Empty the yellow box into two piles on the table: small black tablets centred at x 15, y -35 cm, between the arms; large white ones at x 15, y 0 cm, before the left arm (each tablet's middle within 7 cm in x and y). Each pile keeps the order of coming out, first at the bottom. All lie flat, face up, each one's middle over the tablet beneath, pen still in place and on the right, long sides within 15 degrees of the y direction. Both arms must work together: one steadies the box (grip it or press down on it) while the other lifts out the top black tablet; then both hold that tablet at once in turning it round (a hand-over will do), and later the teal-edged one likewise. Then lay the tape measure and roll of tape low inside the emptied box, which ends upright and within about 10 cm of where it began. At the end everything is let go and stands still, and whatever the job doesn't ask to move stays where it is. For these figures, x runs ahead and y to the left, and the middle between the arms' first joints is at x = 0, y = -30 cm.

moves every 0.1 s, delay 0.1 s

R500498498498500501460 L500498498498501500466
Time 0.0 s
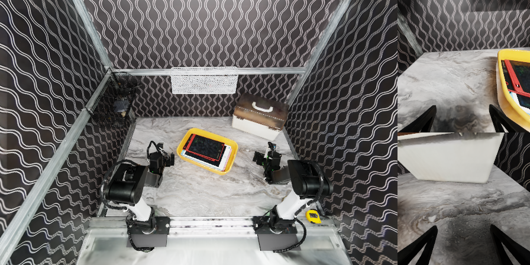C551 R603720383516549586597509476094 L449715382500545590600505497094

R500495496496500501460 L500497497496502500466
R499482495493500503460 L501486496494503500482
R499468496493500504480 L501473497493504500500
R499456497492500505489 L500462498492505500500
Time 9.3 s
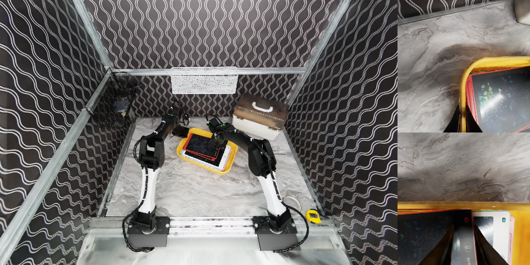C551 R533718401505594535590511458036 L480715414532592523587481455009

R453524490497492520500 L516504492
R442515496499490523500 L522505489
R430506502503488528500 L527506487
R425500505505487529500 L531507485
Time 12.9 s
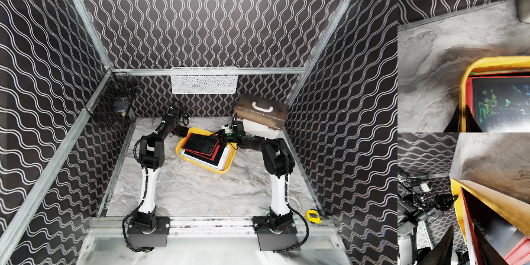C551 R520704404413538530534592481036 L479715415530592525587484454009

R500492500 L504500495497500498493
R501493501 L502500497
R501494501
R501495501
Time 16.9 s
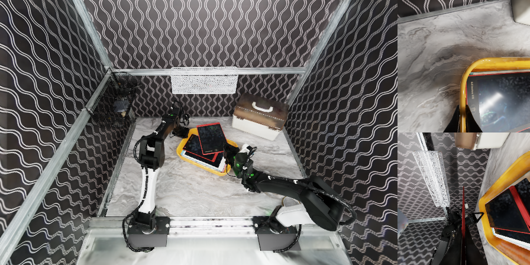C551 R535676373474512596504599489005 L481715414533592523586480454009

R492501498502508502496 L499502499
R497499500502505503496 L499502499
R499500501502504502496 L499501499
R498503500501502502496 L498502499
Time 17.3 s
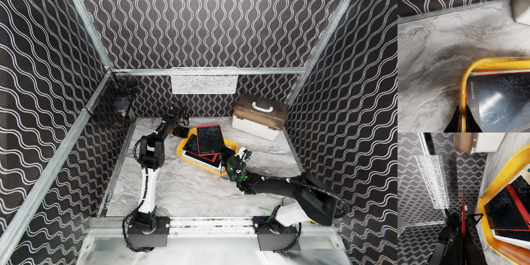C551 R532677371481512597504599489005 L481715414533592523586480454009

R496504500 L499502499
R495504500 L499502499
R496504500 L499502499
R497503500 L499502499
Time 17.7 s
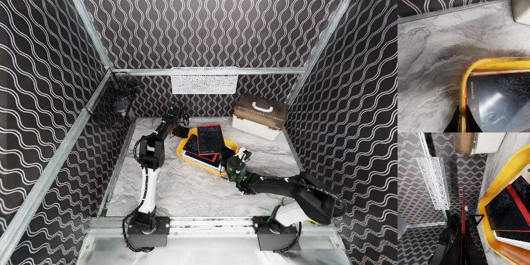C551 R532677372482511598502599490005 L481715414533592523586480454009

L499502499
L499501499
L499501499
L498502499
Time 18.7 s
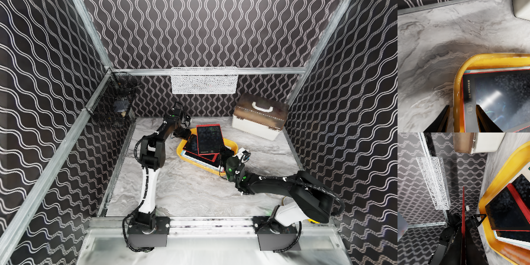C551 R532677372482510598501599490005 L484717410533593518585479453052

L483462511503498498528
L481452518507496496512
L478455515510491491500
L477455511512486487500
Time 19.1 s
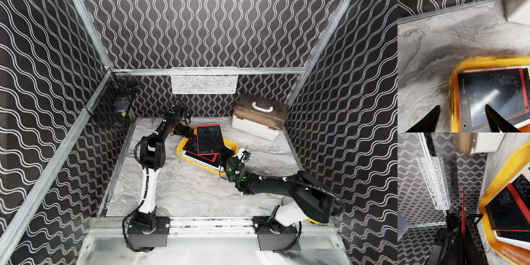C551 R532677372482510598501599490005 L483710411534592519585478452080

L475454501514481483500
L475449499517477481500
L478447492519472480500
L481446487520468481500
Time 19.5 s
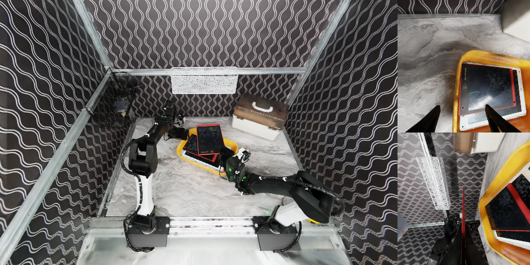C551 R532677372482510598501599490005 L477704403540587527589470466080

L489444478520465480500
L493440473521462479500
L496439467521461475500
L498439462521461471500
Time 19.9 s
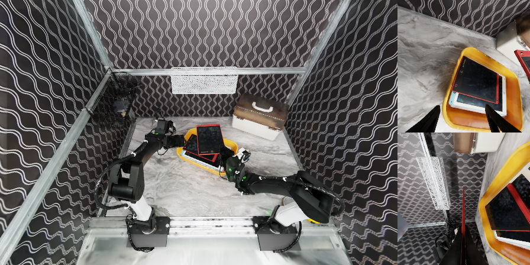C551 R532677372482510598501599490005 L475696385541578548590458491080

L495442462520461467500
L492444464519461464500
L491447472519462465500
L491450479519462467500
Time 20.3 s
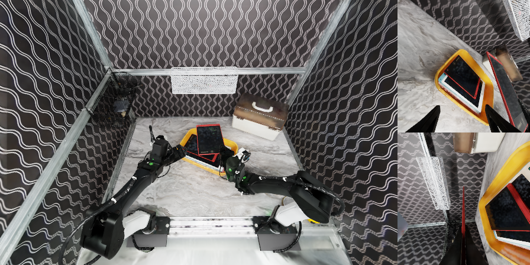C551 R532677372482510598501599490005 L477686364542558569575434509080

L495455492518462470500
L497460501518461473500
L502464508517460472500
L504464509518459470500
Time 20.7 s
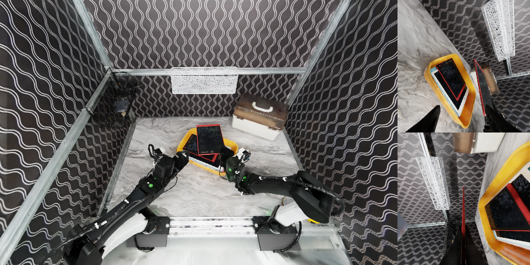C551 R532678372482510598502599490005 L483679355536539585554417516080

L507467508518458466500
L510468505519458461500
L515472503518462461500
L520474501518465461500
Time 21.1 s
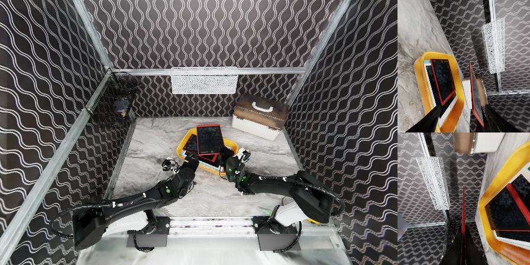C551 R532678372482510598502599490005 L495680352519526595532407519080

L527473504515473468500
L535472506513480473500
L527473513509487480500
L520478519506493487500
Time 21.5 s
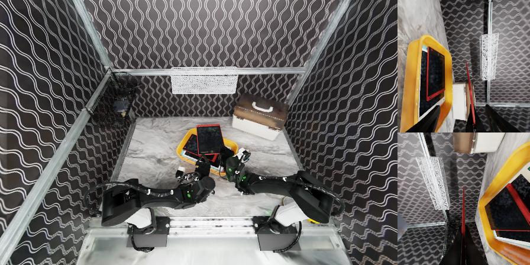C551 R532678372482510598502599490005 L508680351506514599510401513080

L507481529504495491500
L502484537503496493500
L499487542503496495500
L500488542503496496500
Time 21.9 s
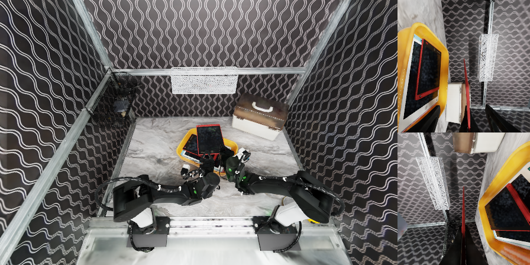C551 R532678372482510598502599490005 L511679356504512599504401512080

L500488535503496496500
L499487529503496496500
L498485520503496496500
L498485516503497496500
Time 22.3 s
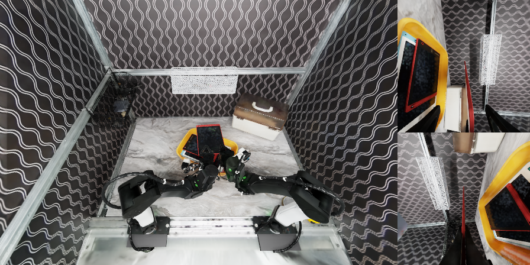C551 R532678372482510598502599490005 L511680364502512599504401512080

L499486513503497496500
L498486513503497496500
L497486513503496497500
L497486513503496497500
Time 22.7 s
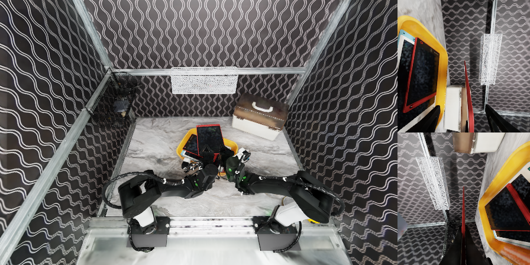C551 R532678372482510598502599490005 L511680365503512599504401512080

L498488510503497497500
L499493505502498498500
L499497502
hold
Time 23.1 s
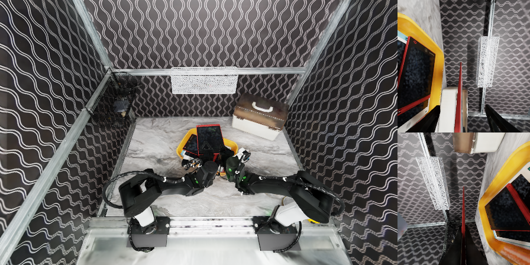C551 R532678372482510598502599490005 L511677367501510600501400510080

hold
hold
L499500500500499500460
L499500500500499500460
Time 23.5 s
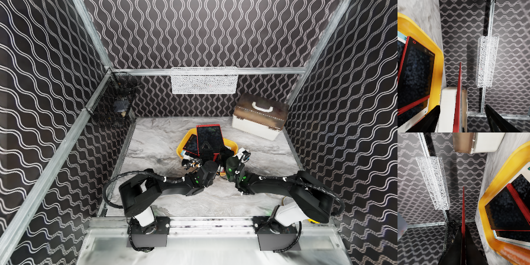C551 R532678372482510598502599490005 L511677368501509600501400509063

L499500500500499500460
L499501500500500500460
L499501500500500500468
L500500500500500500492
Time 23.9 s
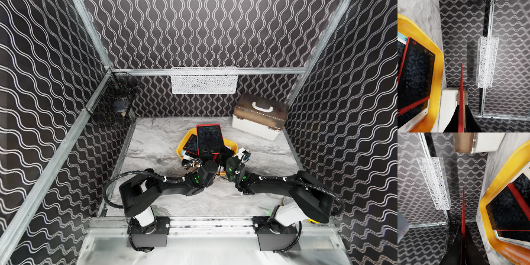C551 R532677372482509598500600491005 L511677368500509600501400509007

R501504499
R501504499
R501504499
R501504500
R501503500
R501503500
R501503500
R501503500
R501503500
R501503500
R501503500
R501503499
R501503500
R501503500
R501503500
R501503499
R501503499
R501503499
R501503500
R501503500
R500502499
R500502499
hold
R501501500500501499531
R502502500500501499531
R504500493500502500522
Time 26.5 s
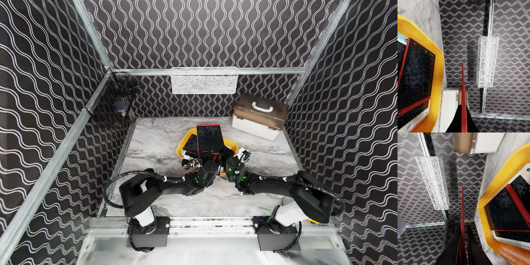C551 R532679371482512598505599489023 L511677368500510599503401510005

R506494487502503505500 L500498500501500497497
R510489474502502506500 L502498500500502496497
R515487464502501507500 L504497500500503495497
R530489466500498505500 L503499497499511496497
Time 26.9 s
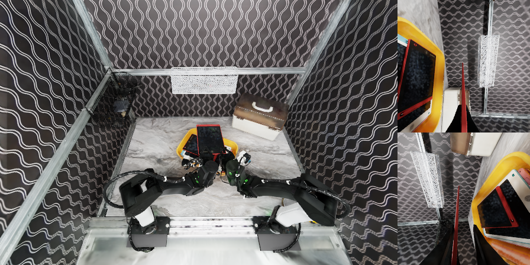C551 R533681366482516597512598486035 L511678368501511599505401511005

R542491474499497503500 L501500494498518496497
R550495487496496496500 L492503488497527497497
R550499497494495489500 L488502484496533498497
R538505503490492478500 L490502479495537498497
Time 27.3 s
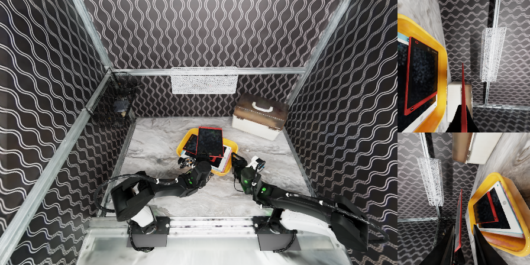C551 R548679357480519596518597485035 L507680366516515598507401514005

R526511503486489470500 L497501475495539498497
R515511504483484466500 L504504471495540499497
R511500505483482468500 L507507468494540501497
R510495506482479471500 L508508467494540501497
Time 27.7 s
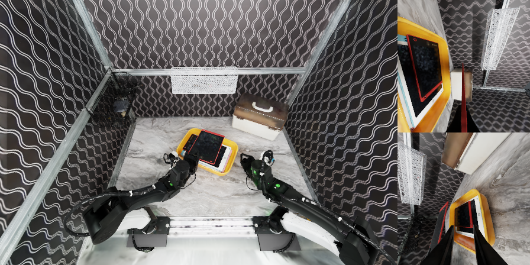C551 R560684358483541589551582472035 L500679362544518588510402516005

R510497506480477473500 L508505465495539501497
R511498507478475477500 L512505459496541501497
R512498507477473480500 L515505453497543501497
R513494512479473487500 L520505445497547501497
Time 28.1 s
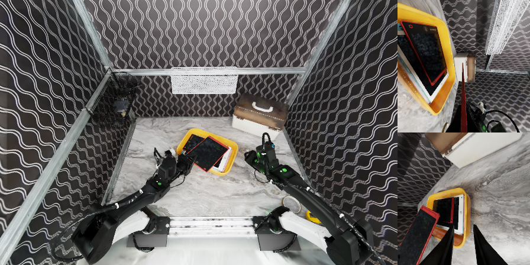C551 R567686360483568572579553468035 L498680355568523569516403516005

R514491516480475492500 L522504440498550501497
R513488522488484497500 L524503437498551501497
R510484527495491500500 L523498438499551501497
R503485521501496503500 L523493446501547499497
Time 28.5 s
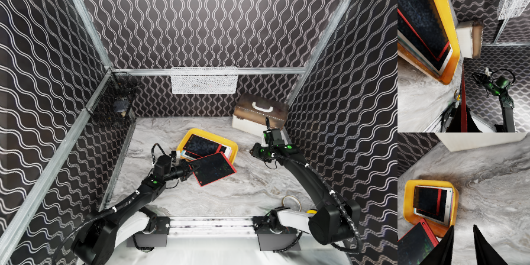C551 R575686364481585549590535475035 L503684342589528534526404512005

R500485518505500504500 L520492454503543498497
R497486516506502504500 L516504467505532498497
R497485517507503504500 L513514478506523497497
R498485518508504504500 L508529488506513497497
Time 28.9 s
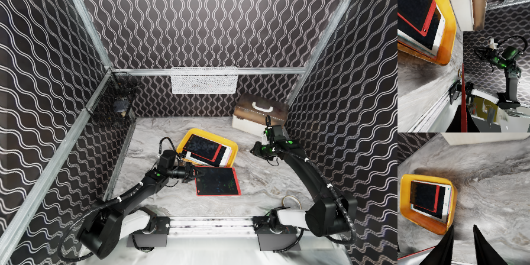C551 R575686364479587544592533478035 L508685332595530503530405501005

R498484519508504505500 L505539494506507497497
R498485519508504504500 L501545494504504497497
R498487517507504504500 L501542494503503497497
R499492513505503502500 L502530496504503496497
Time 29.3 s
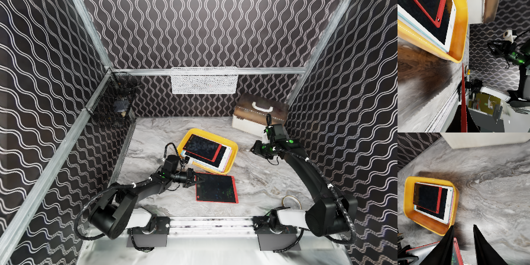C551 R575684366478585547591535478035 L508700331594533498533406501005

R500496508503502501500 L503522497505503495497
R500498504 L503517498504503496497
L502516496503503496497
L501513494501503497497
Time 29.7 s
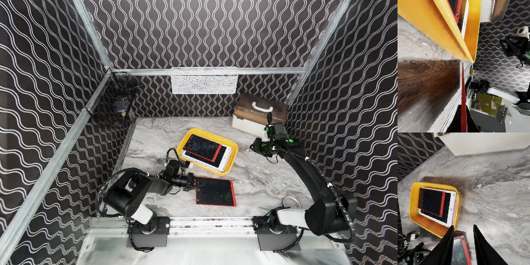C551 R575682369478583551590538477035 L508711330594533497533406501005

L500512492499503498497
L501505492499503498497
L501504491499503499497
L500503491498503499497
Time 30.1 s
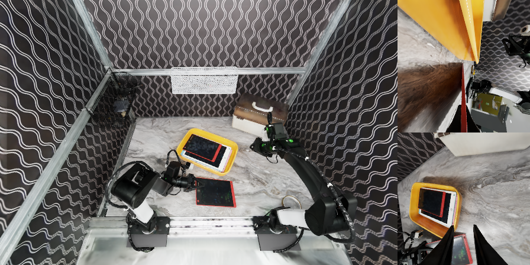C551 R575682369478583551590538477035 L508714330595532497532405500005

L499503492
L499503492
L500503491498502499497
L500503491498502499497
L499503493
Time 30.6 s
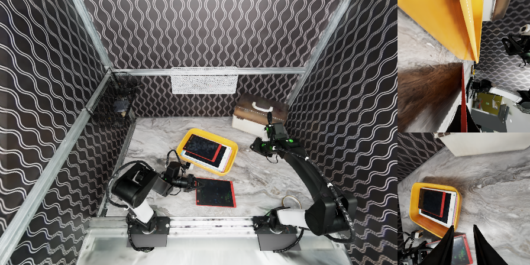C551 R575682369478583551590538477035 L508714330595532497532405499005

L500502495
L500501497
hold
hold
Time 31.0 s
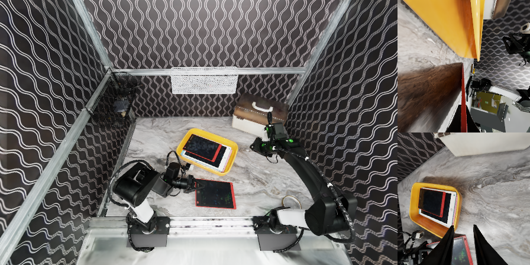C551 R575682369478583551590538477035 L508714329595531495531405500005

hold
hold
L500502499499500501540
L499503498498500502540
L498504498498500504540
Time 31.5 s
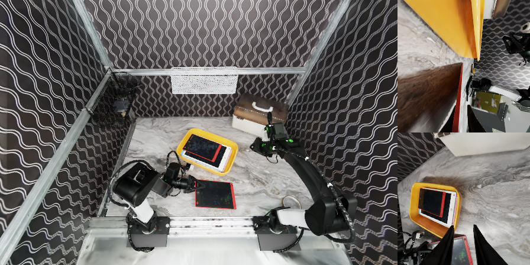C551 R575682369478583551590538477035 L508715328595531495531405501043

L497505499499500505518
L496504501501500510511
L495502503503499513500
L493503506505499519500
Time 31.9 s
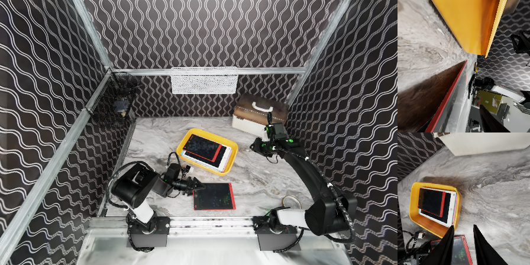C551 R575682369478583551590538477035 L507717326593536492537407504060

L489508506505499525500
L482514503503499530500
L475517501503499534500
L468512499502499534500
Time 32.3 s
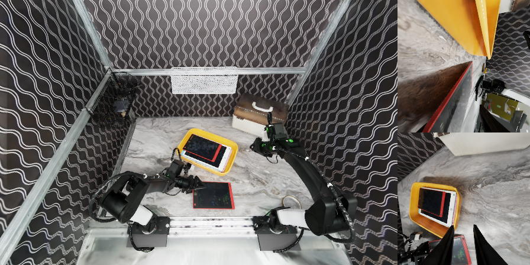C551 R575682369478583551590538477035 L506717328584554494554416499060

L464505498501499533500
R501500500 L464485498500500528500
R502500500500501500500 L465468499499501525500
R498502502499502499500 L466452507500504519500
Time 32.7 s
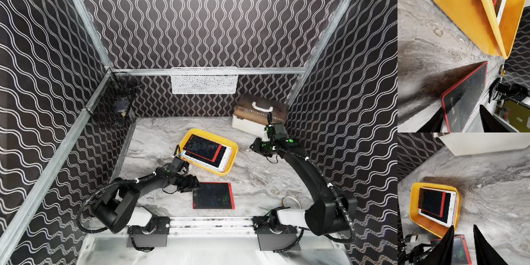C551 R575682369478583551590538477035 L499715328567574494574433498060

R495503505498504498500 L464445514501506516500
R482508510496505496500 L464455535506506513500
R469514515494506495500 L466467549511508512500
R457520518492505493500 L468488564514509514500
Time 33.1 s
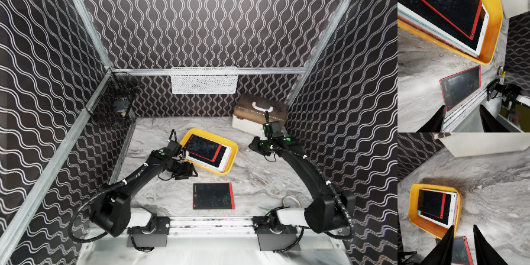C551 R571682371480584550590536476035 L493697339560580499579440490060

R453523519491505491500 L470498573517511515500
R452522520493505489500 L472502577518512516500
R452522520494505488500 L472502579518512517500
R453522519495505487500 L471501578517512518500
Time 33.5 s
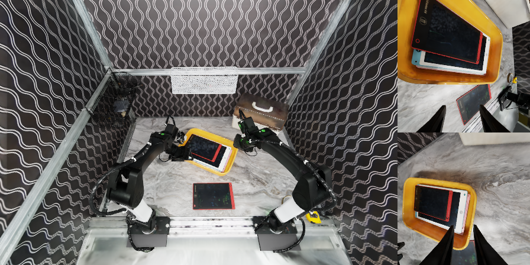C551 R553688378486589543593526475035 L487696363552585506584451476060

R453522520496505487500 L470500577515512518500
R460527520496506489500 L470501575513510518500
R466531519496508491500 L471502573512509518500
R483540518495512494500 L478508566509507515500
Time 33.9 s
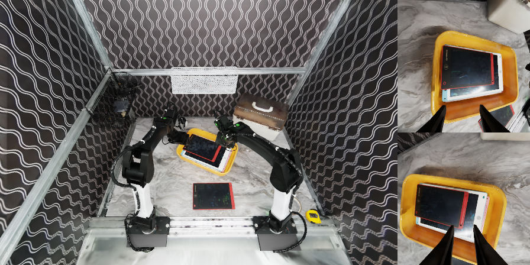C551 R534693386494591541595517475035 L482696390542589516585467460060

R495545518494515496500 L484514561506505512500
R504548514494514497500 L490518545503502509500
R507546512495512498500 L493519532500500506500
R508537506497508498500 L492511514499499505500
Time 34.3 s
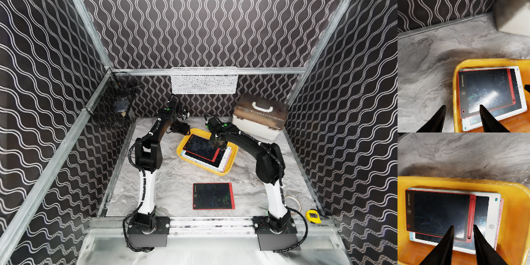C551 R529705390501593536593513465035 L481701411536590522585478452060

R510529504498505497500 L492502508500499504500
R509522501498504497500 L491500504501499504500
R509520499498503497500 L492502506503499503500
R509520498497503497500 L493511506503499503500
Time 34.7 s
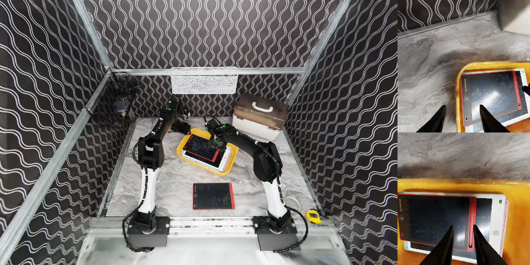C551 R529709392501593536592514462035 L481703413536591522585478452060

R509519498497503496500 L494519506503499503500
R509518498497503496500 L494523503502499503500
R509518498497503496500 L495522503502499503500
R509516498497502497500 L494516501502498503500
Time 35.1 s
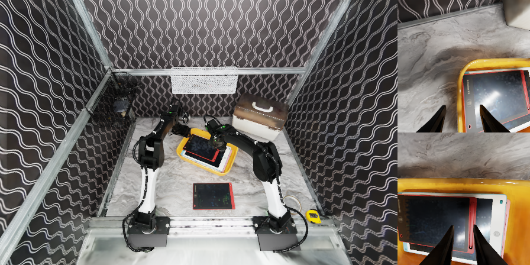C551 R529711392502594535591513461035 L481711413536591521585478453060

R507511498498502497500 L493510500501498504500
R504505499 L493503502502498504500
L493496504502498503500
L494495504502498503500
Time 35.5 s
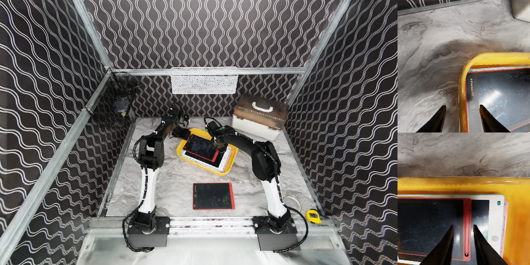C551 R531714392505594533591509459035 L481716412535592520585478453060

L493495502502498503500
L493495502501498503500
L493495501501498503500
L494495501501499502500
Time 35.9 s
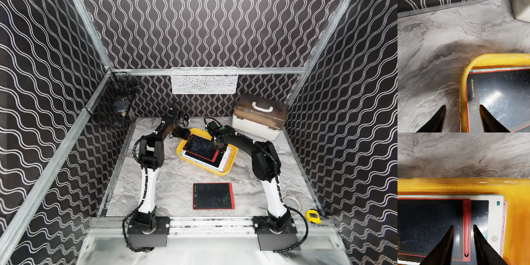C551 R532714392506594533591509459035 L480716413534592521586479453060

L496494501
L497494500
L499494500
L500494500
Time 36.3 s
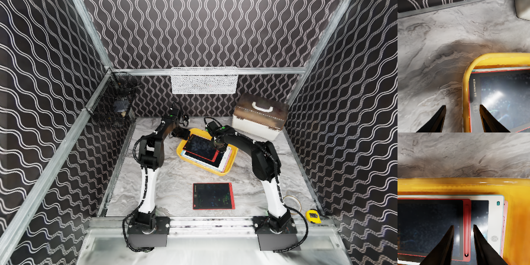C551 R532714392506594533591509459035 L480717413533592521586480453060

L500494500
L500494501
L500494501
L501494502
